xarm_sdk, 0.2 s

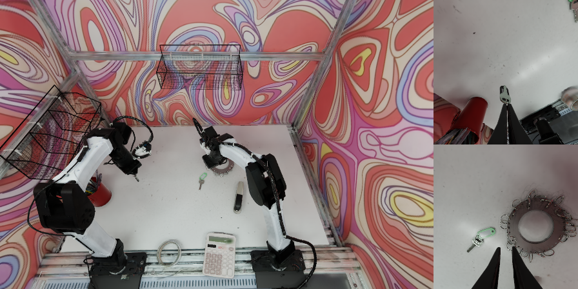R 408 -53 77, 24 18 -95, 54 -84 -2, 17. L 317 277 160, 5 -6 -100, -64 -77 1, 1. Camera -121 -65 873, 63 -1 -77, -2 -100 0
right.set_servo_cartesian([408.2, -53.0, 76.9, -178.6, -17.3, 32.0])
right.set_gripper_position(163)
left.set_servo_cartesian([317.3, 277.2, 160.5, 179.2, -4.2, -39.9])
left.set_gripper_position(12)

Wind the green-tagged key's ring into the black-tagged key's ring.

right.set_servo_cartesian([390.8, -28.9, 84.7, -174.7, -23.0, 28.3])
right.set_gripper_position(176)
left.set_servo_cartesian([317.4, 277.2, 160.5, 179.2, -4.3, -39.9])
left.set_gripper_position(0)
